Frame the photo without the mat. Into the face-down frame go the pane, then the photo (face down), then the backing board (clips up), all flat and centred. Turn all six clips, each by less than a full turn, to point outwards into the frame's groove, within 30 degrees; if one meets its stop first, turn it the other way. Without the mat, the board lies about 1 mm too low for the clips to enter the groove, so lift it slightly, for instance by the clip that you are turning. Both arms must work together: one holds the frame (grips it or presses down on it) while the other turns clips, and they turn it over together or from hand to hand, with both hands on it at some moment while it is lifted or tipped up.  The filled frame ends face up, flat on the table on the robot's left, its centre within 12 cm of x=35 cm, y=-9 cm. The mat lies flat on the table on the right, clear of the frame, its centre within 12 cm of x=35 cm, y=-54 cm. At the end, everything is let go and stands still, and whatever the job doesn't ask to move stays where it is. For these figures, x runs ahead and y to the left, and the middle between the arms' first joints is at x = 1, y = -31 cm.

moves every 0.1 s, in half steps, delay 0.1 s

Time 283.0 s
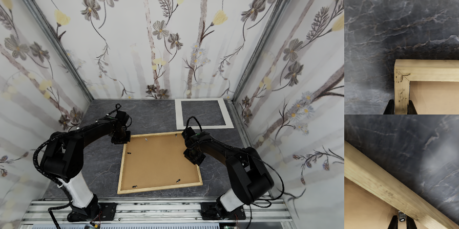C550 R532697323501600499574498433007 L430696353498599512600501510013

R498498504500550500494
R498498504502558501494
R498498505502562501494
R498498505502564501494
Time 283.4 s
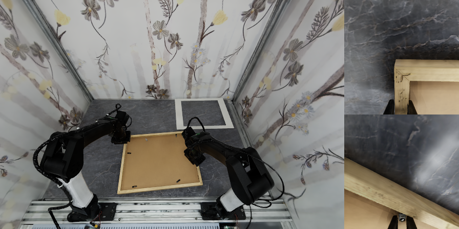C550 R532696323501600498559498419007 L430696353498599512600501510013

R498498505502564501494
R499498506502564501494
R498498505502564501494
R498498505502566501494
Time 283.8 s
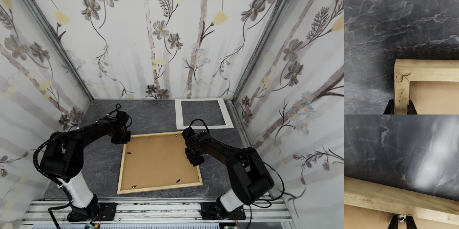C550 R532696323501600498537498407007 L430696353498599512600501510013

R499500506502548501494
R499498506502532501494
R499500506502518501494
R498498505502512501494
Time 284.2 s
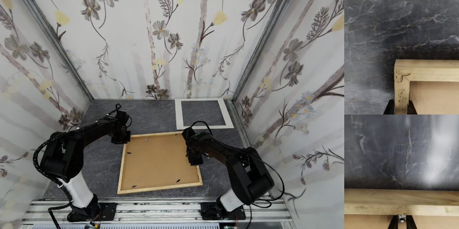C550 R532696323501600498514498401007 L430696353498599512600501510013

R499498506502508501494
R499500506502506501494
R499498506
R499500506
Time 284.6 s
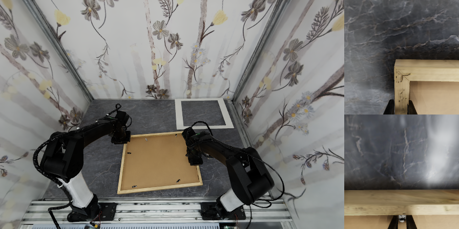C550 R532696323500600498511498401007 L430696353498599512600501510013

R498500505
R498500505
R498500505
R498500505
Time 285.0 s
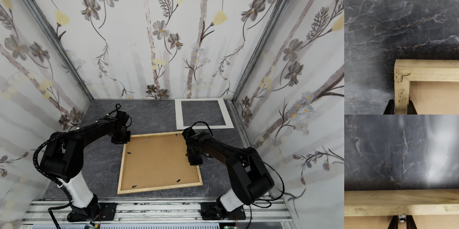C550 R532696323500600498509498400007 L430696353498599512600501510013

R498500505
R498500505
R498500504
R498500504
R498500504
hold
R501500503
R504500502
R504500502
R504500500
R504500500
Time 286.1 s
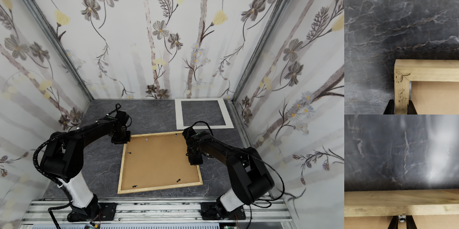C550 R533696324500600498509498400007 L430696353498599513599501510013

hold
hold
hold
hold
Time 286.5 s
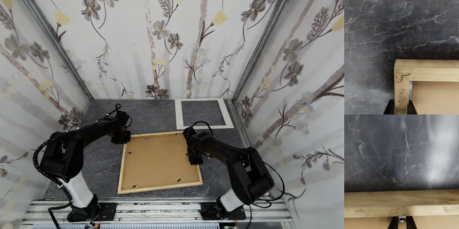C550 R533696324500600498508498400007 L430696353498599513599501510013

hold
R501500498500498500514
R501500498500498500510
R501500498500500500508
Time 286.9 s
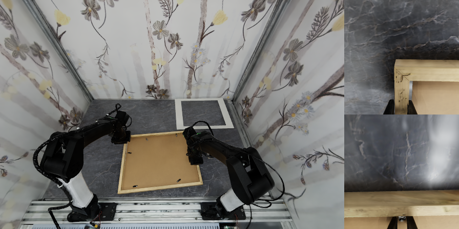C550 R533696324499600498510499400013 L430696353498599513599501510013

R504502495
R502492496504500500500
R499478502510500502500
R496468505514500504500
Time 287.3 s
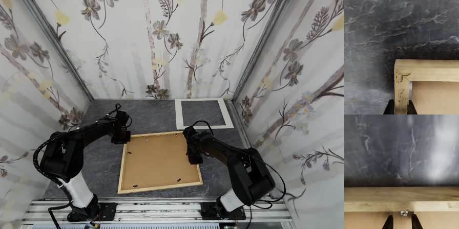C550 R532695325498600501510501400017 L430696353498599512599501510013

R494466504515500507500
R498480499510456498500
R502494496506412492500
R503506493505376485500
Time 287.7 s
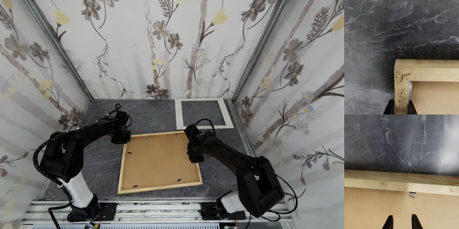C550 R531689326494599509518510402017 L430696353498599512599501510013

R503508493506356483500
R503508493506346481500
R503508493506340481500
R501508492505338480500
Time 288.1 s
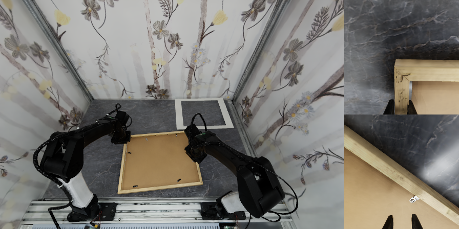C550 R531689326494599509574510434017 L430696353498599512599501510013

R501508492505336478500
R501508494507336479500
R500508496506334481500
R502508496507334479500
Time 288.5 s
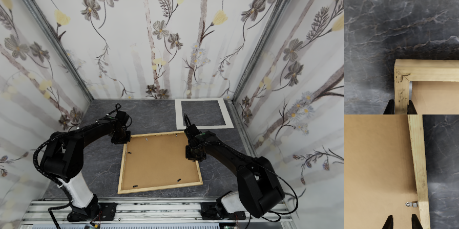C550 R531689326495599509600505495017 L430696353498599512599501510013

R502508496507334479500
R502508496507334479500
R502508496507334479500
R500508496506334481500
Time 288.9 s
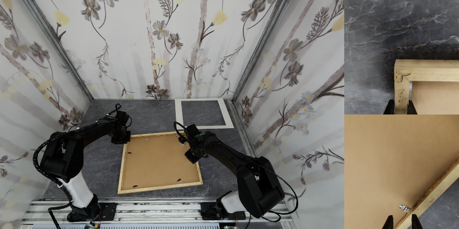C550 R531689326496599510567496574017 L430696353498599512599501510013

R501508494506336481500
R480508471505366485500
R462510448500398489500
R455510438499430493500
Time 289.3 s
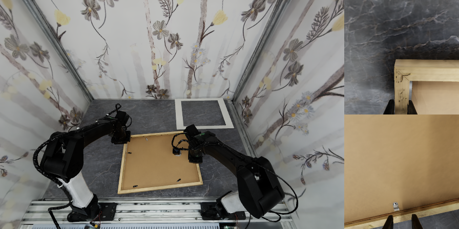C550 R530689325495599511501489599017 L429696353498599512599501510013

R459516426496448494500
R460518423494456493500
R465520427493462492500
R466518430493466492500
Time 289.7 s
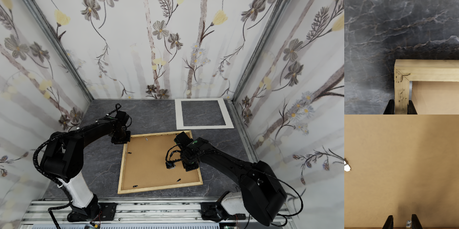C550 R521688315493599510470488595017 L429696353498599512599501510013

R471518432493470492500
R475520434493472492500
R486520443493478490500
R493522453495482491500
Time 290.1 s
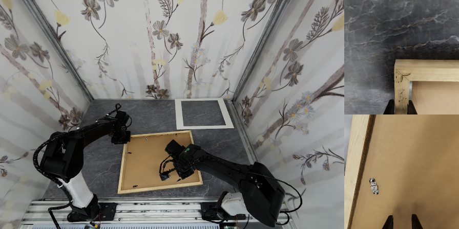C550 R513689307492599508454489588017 L429696353498599512599501510013

R497522459495486491500
R499524464495488491500
R502524470495492491500
R503526473495492491500
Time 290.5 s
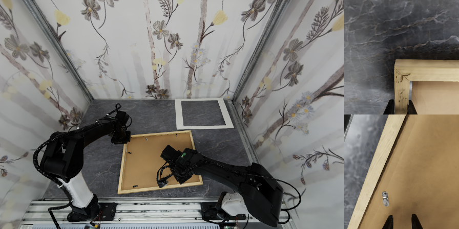C550 R510689302492599507446489584017 L429696353498599512599501510013

R503526475495494491500
R503528475495492491500
R503528475495492491500
R507528479495496491500
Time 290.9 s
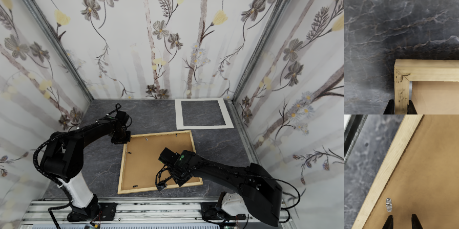C550 R508689300491599507442489581017 L429696353498599512599501510013

R510526483495498491500
R513526486495500491500
R512526488495500491500
R512526488495500491500
R513526486495500491500
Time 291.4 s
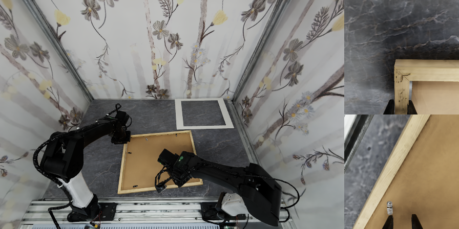C550 R508690299491599507441489580017 L429696353498599512599501510013

R512520488495500491500
R507510494
R503504499
hold
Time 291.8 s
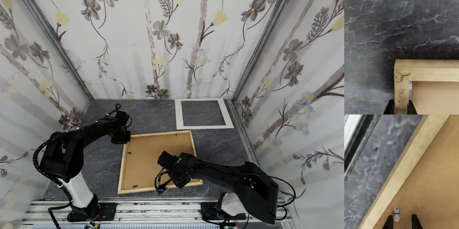C550 R509693298495600505440493580017 L429696353498599512599501510013

hold
hold
R502500505
R500500511
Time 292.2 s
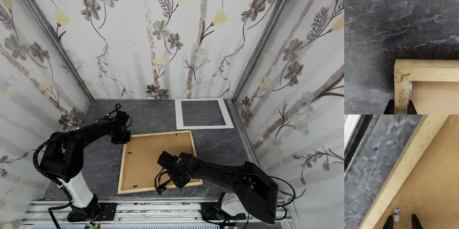C550 R509693298495600505441493580017 L429696353498599512599501510013

R502504510
R501508507497500497500
R502510505497500497500
R503514503496500494500
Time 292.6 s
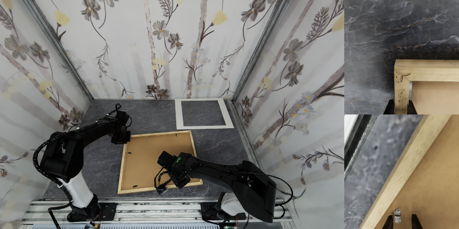C550 R510694298497600503441496580017 L429696353498599512599501510013

R501506503
hold
R498496504
R499496502
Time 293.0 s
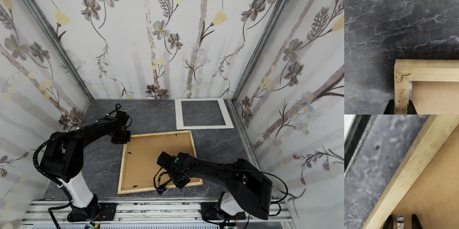C550 R510696297500600502441498581017 L429696353498599512599501510013

R499500502
R502502501500498500500
R504506500499498497500
R504510500497500497500
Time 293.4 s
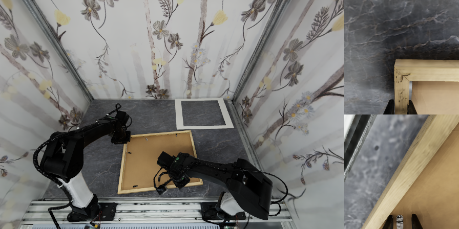C550 R510696297500600502441498581017 L429696353498599512599501510013

R504510500
R504506502
R503504499
R503504499
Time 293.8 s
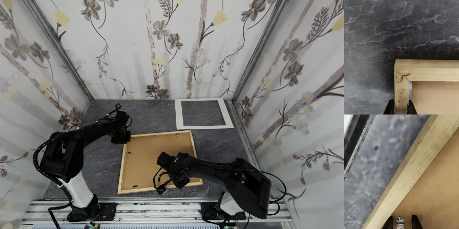C550 R510697297500600501441499581017 L430696353498599512599501510013

R503504499
R504504500
R503504499
R503504499
R503504499
R503504499
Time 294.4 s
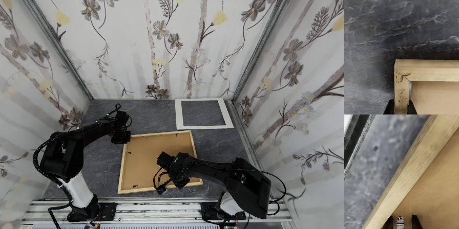C550 R510697297500600501441499581017 L430696353498599512599501510013

hold
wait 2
R503500499
hold
R502498496499498497493
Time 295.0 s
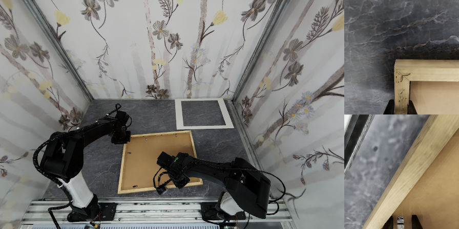C550 R510697297500600501441499581017 L430696353498599512599501510013

R502498496499498497493
R504498495499498497494
R502498496
hold
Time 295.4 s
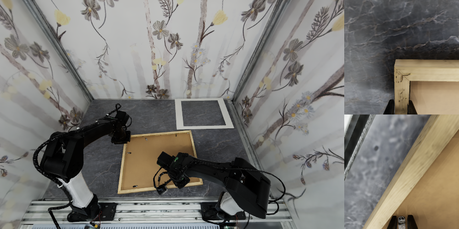C550 R511697297501600501441500581008 L430696353498599513599501510013

hold
hold
hold
R500498500500498500493
R500498500500500500493
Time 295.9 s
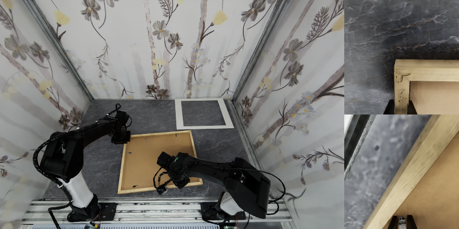C550 R511697297501600501441500581008 L430696353498599513599501510013

R500498500500500500494
R500498500500500500494
R500498500500500500494
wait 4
R500496500
R500492500
R500492500500510500494
R501492498500520500494
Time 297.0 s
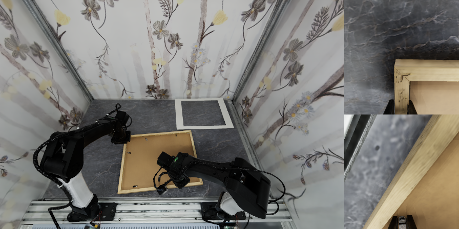C550 R511697297501600501441500581007 L430696353498599513599501510013

R501492498500530500494
R501494498501538498494
R499494497501540498494
R499494497501542498494
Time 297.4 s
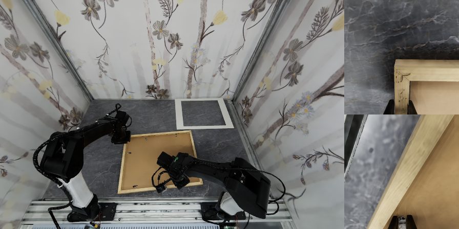C550 R511697297501600500449500586007 L430696353498599513599500510013

R500494496501544498494
R501494498501544498494
R501494498501576498494
R501494498503606499494
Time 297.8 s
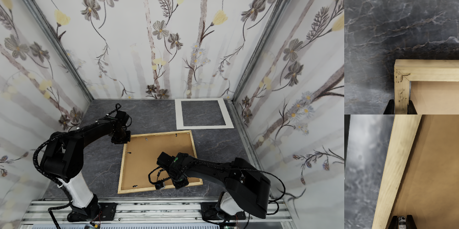C550 R510697297501600500466500594007 L430696353498599513599500510013

R501494498503632499494
R501494498503642499494
R501494498501608498494
R499494497500570500494
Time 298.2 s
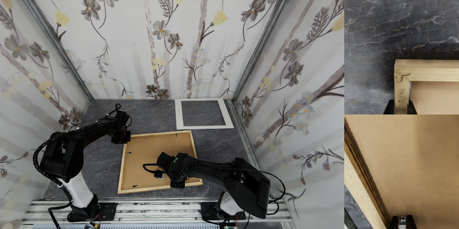C550 R510697296502600500519500598007 L430696353498599513599500510013

R501494498500538500494
R500494500500522500494
R500494500500514500494
R500494500500510500494
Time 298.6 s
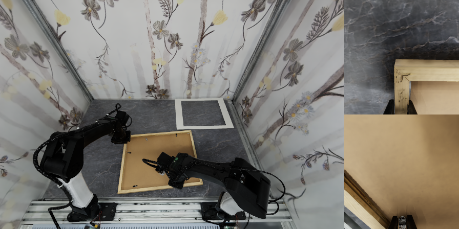C550 R510697296502600500538500592007 L430696353498599513599500510013

R500494500500506500494
R500494500
R500496500
hold
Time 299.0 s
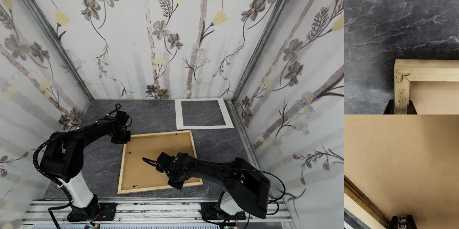C550 R510697296502600499542500591007 L430696353498599513599500510013

hold
hold
R500496500502508501494
R500496500502520501494
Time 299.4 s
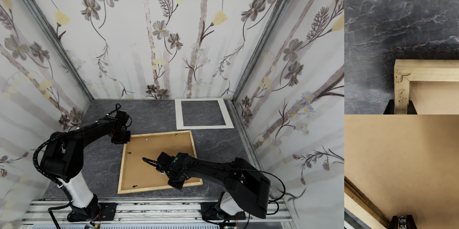C550 R510697296502600499542500591007 L430696353498599513599501510013

R500496500502528501494
R500496500502532501494
R497498501502544501494
R499498502503556499494
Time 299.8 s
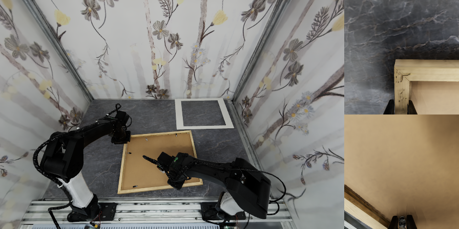C550 R510696296502600499553500585007 L430696353498599512599501510013

R499498502503564499494
R499498502503568499494
R499498502503570499494
R499498502503572499494
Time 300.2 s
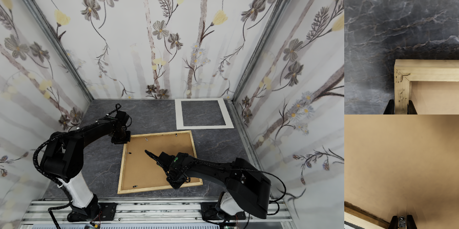C550 R510696296502600499575499566007 L430696353498599512599501510013

R498498504503574499494
R499500502503574499494
R498498504503574499494
R498500504503574499494
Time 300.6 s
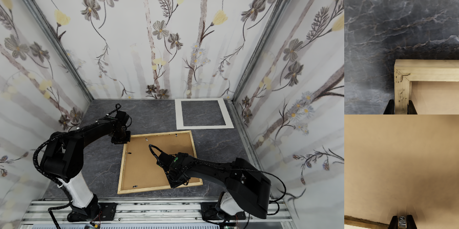C550 R510696296502600498593499536007 L430696353498599512599501510013

R498500504503554499494
R500500504503534499494
R500500504503518499494
R500500504503508499494
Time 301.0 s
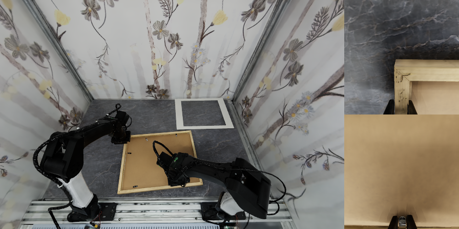C550 R510696296502600498599498512007 L430696353498599512599501510013

hold
R500500504
hold
hold
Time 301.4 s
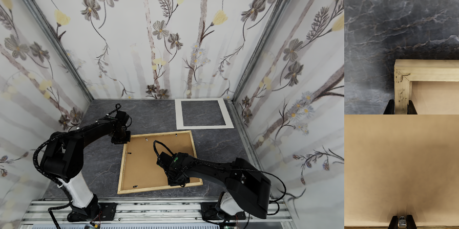C550 R510696296502600498600498510007 L430696353498599512599501510013

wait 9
R500500504
R499500506
R499500506
R499500508
R498498505
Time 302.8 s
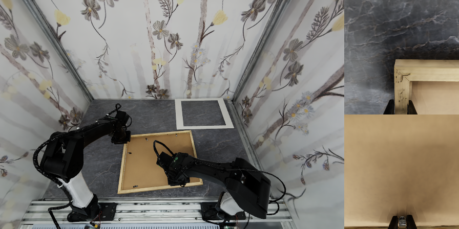C550 R510696296502600498600498509007 L430696353498599513599500510013

R497498503
R497498503
R497500503
R497500503
R495500502
R495500502
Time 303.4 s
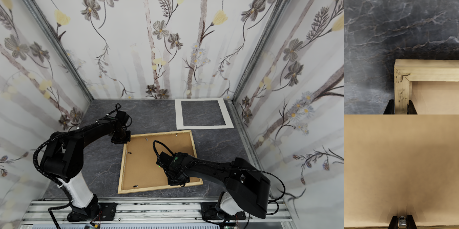C550 R510696296503600498599497510007 L430696353498599513599500510013

R497500503
R496500500
R496500500
R497500501
hold
hold
R496500500
R497500501
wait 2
R497498501501502503514
R498498499499502502510
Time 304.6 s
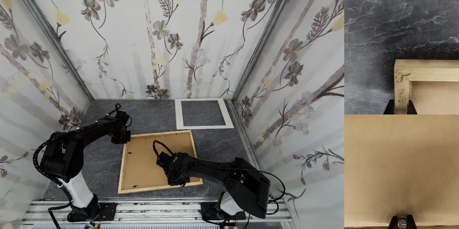C550 R510696297503600498599497510008 L430696353498599513599500510013

R498498499499502502508
R496500494
R493488497500500509500
R489474500502500514500
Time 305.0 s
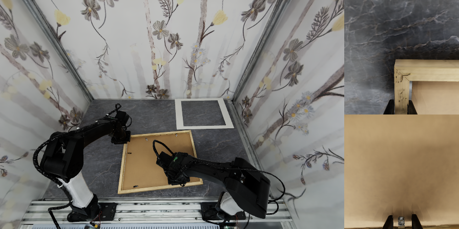C550 R510696297504600500599496510017 L429696353498599512599501511013

R485462504507500519500
R484458506506500520500
R488472501506452511500
R492486499507406503500
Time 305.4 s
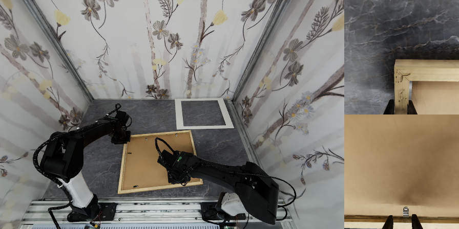C550 R509691299496600505599503511017 L429696353498599512599501511013

R494496493508366497500
R494500493510346493500
R466500489507370494500
R437500485502398496500
